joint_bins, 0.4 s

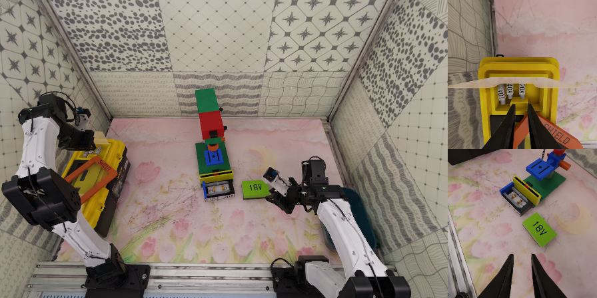R joints 2 61 44 -46 -34 -49, 234 -202 153, 35 57 -74, 85 -52 0, 29. L joints 23 108 109 -75 5 23, 385 454 214, 31 1 -95, -1 -100 -1, 20. Camera -120 -50 883, 60 2 -80, 2 -100 0

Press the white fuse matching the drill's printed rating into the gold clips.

128 128 128 128 128 128 77 122 146 149 119 122 124 59
